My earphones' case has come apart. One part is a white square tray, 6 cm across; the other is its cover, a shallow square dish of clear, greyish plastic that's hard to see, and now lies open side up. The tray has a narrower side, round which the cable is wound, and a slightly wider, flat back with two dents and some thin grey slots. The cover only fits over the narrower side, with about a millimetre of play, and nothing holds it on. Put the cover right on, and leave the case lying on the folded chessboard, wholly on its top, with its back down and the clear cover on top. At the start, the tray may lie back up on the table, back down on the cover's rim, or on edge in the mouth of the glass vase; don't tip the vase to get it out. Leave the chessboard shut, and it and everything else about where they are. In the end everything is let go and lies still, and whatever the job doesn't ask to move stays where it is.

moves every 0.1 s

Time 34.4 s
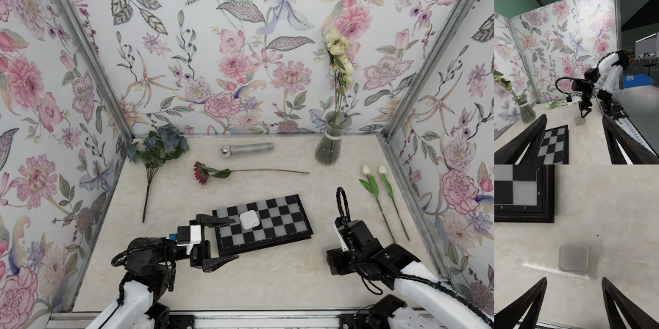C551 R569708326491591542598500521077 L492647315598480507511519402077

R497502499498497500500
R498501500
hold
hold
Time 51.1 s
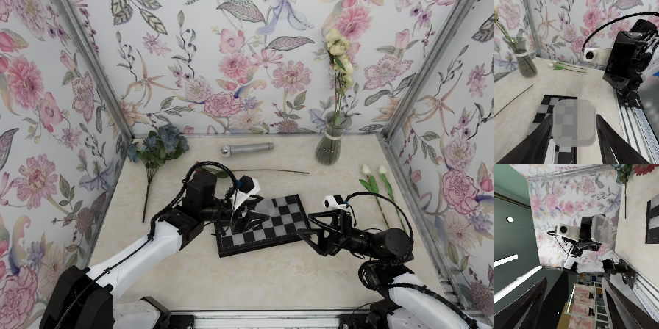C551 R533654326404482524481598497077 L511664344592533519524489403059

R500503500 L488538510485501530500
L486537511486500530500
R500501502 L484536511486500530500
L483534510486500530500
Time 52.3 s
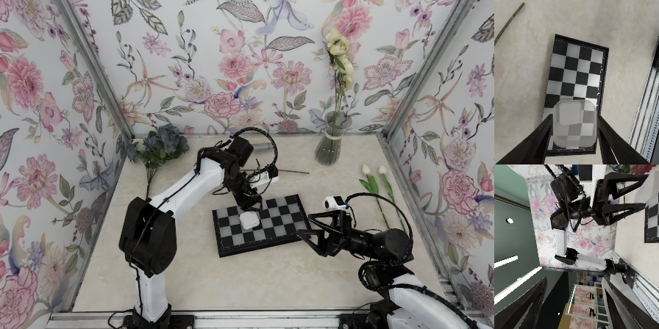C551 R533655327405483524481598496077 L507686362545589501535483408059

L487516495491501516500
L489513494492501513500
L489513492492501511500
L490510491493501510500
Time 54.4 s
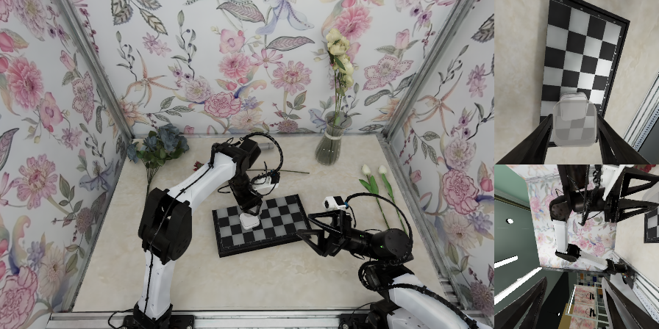C551 R533655327405483524481598496077 L504694362528595491537480409059

hold
L500504501500499499500
L500508501500498499500
L499514501500497499500
L499520500500496499500
L500520500500496498500
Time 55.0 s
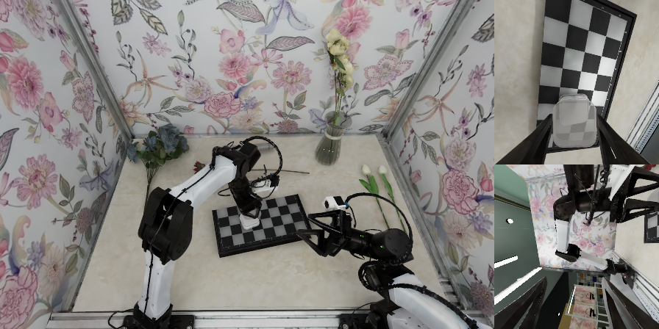C551 R533655327405483524481598496077 L504698362528596490538480410059

L501516501501496498500
L502511502502497498500
L502508501502497498500
L500505499501497498500
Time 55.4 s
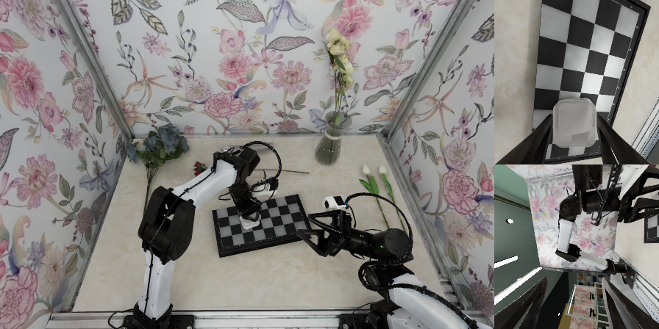C551 R533655327405483524481598496077 L504703362528595491539480410059

L499502496501497498500
L498499494501497498500
L497496492501498498500
L496495489
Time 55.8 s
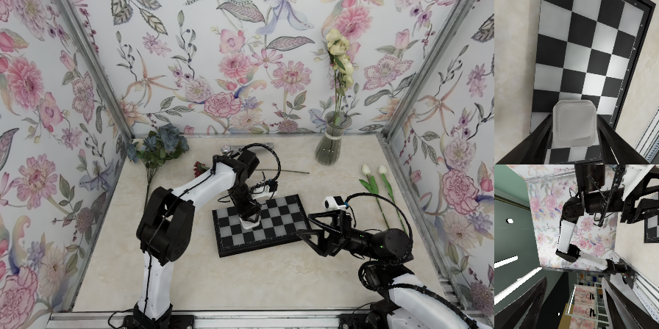C551 R533655327405483524481598496077 L503704361530595493539481410059

L495495488
L495495487502498498500
L495496488503498498500
L496497489506498497500
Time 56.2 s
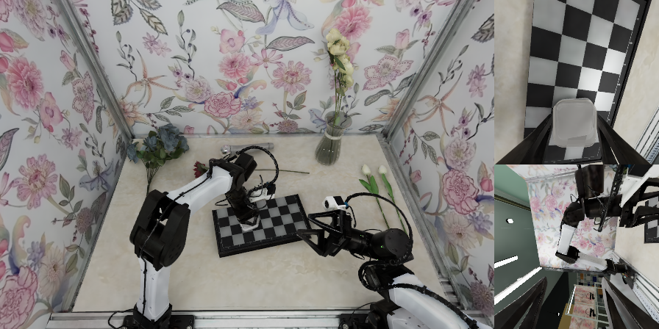C551 R533655327405483524481598496077 L502704359531595494539482410059

L497498492508498496500
L498499494510497495500
L498499496511497495500
L499499497511497495500
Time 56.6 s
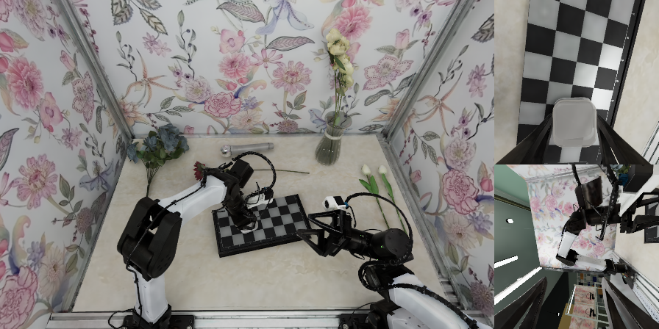C551 R533655327405483524481598496077 L501705356534594502538488408059

L499499497511498495500
L499499498511498495500
L499499497511498495500
L500500498509497496500
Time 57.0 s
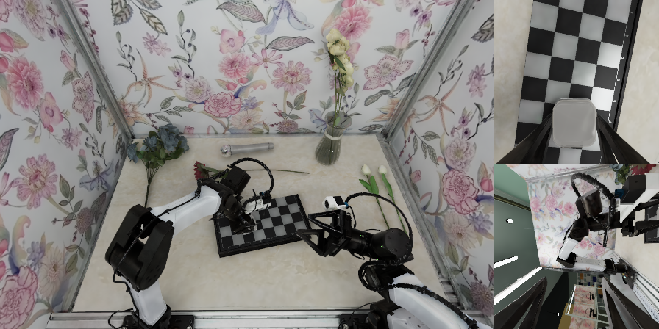C551 R533655327405483524481598496077 L500706355538592511537496407059

L500501499507497496500
L500501501505497497500
L500501500503498498500
L499501500502498499500
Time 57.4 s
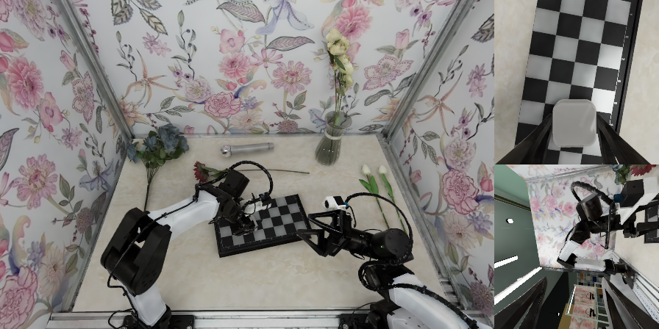C551 R533655327405483524481598496077 L501706355540591515538499407059

hold
hold
L498501499
L498501499
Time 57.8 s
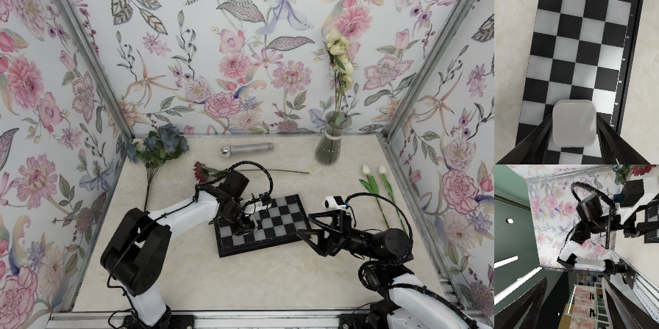C551 R533655327405483524481598496077 L501706355540590516538499407059

L498501498
L498500498
L499500498
L499501498
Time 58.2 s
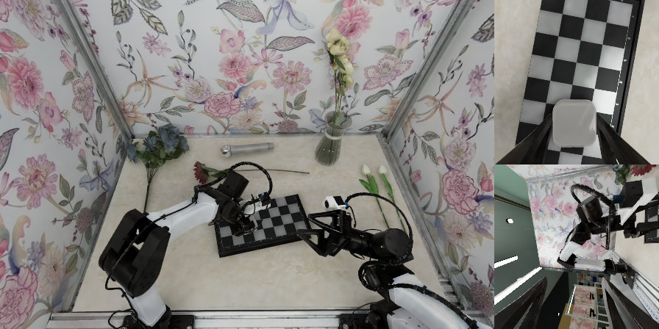C551 R533655327405483524481598496077 L501706355540590517539500408059

L499500498
L499500498
L499500498
hold
L499500498499500500519
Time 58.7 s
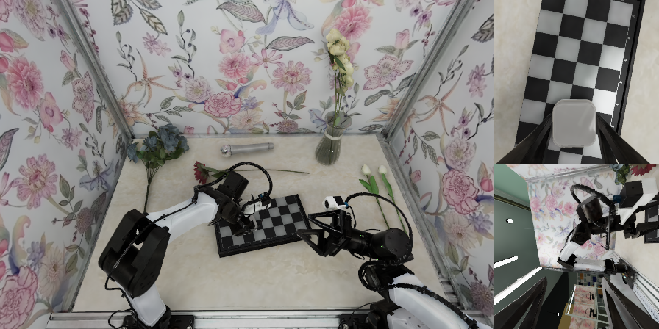C551 R533655327405483524481598496077 L500706355540590517539500408062

L499500498499500500519
L500499500499500500512
L503496503
L504496505
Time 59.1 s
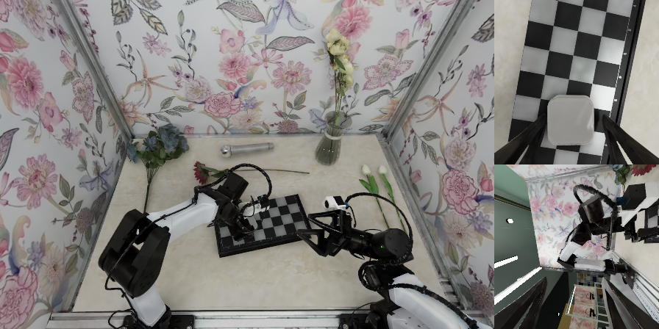C551 R533655327405483524481598496077 L499708353538591515539498408077

L504495505
L502488505
L500481504
L497468502
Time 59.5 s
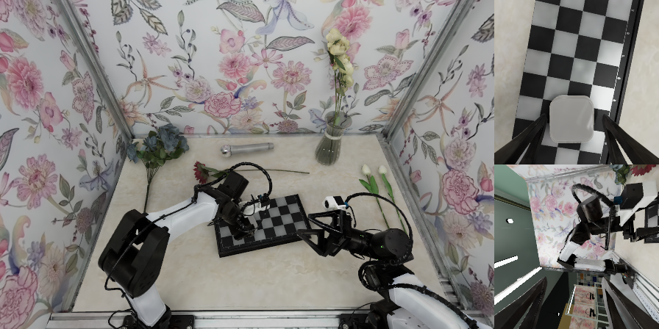C551 R533655327405483524481598496077 L500705354539591515539498408077

L493458498
L492459497
L491465497
L492482496
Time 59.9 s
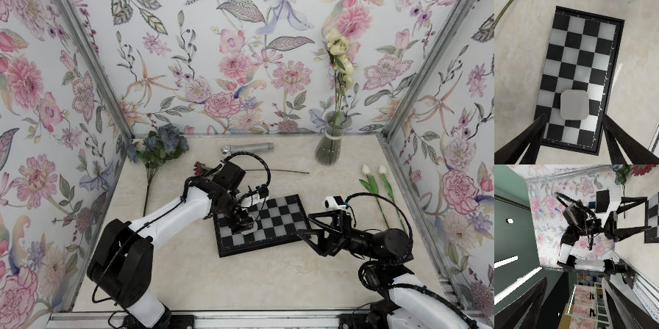C551 R533655327405483524481598496077 L498693354540590518540500409077

L494493496
L496498497
L498497499
L499496500
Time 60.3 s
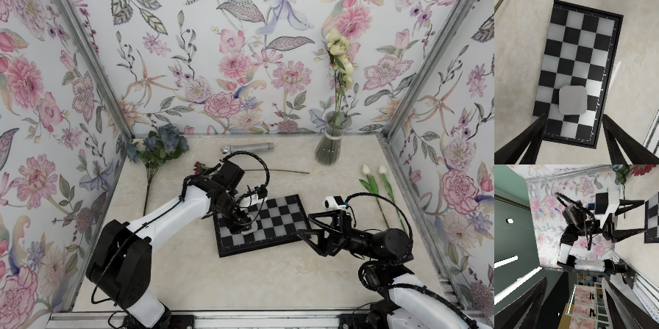C551 R533655327405483524481598496077 L497693353538591516540499408077

L500495501
L501495501
L502496501
L501497501
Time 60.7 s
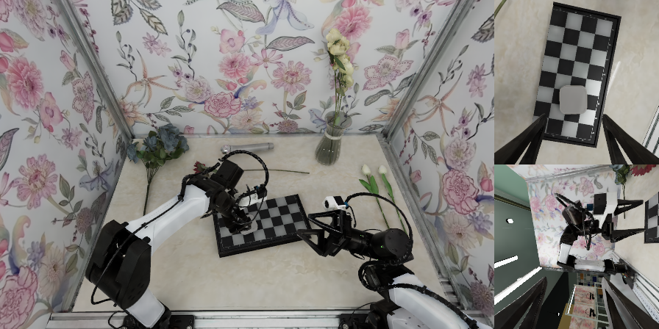C551 R533655327405483524481598496077 L497693353539591515539499408077

hold
hold
hold
hold
